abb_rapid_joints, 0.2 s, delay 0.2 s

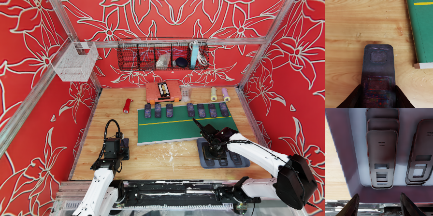R joints 36 78 50 -63 1 34, 169 -184 68, -2 -1 -100, 2 -100 1, 62. L joints 1 45 17 -24 -1 0, 226 308 47, 61 2 -79, 3 -100 -1, 47. Camera -99 63 864, 61 2 -79, 0 -100 -2
T_ROB_R: MoveAbsJ [36.3,78.5,50.3,-63.5,1.1,34.3], vmax, fine, tool0;
T_ROB_R: g_MoveTo 62.1;
T_ROB_L: MoveAbsJ [0.7,45.2,16.7,-23.9,-1.5,-0.3], vmax, fine, tool0;
T_ROB_L: g_MoveTo 46.9;

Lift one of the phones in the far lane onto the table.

T_ROB_R: g_MoveTo 61.6;
T_ROB_L: MoveAbsJ [3.4,44.8,13.6,-18.3,1.9,2.7], vmax, fine, tool0;
T_ROB_L: g_MoveTo 2.5;
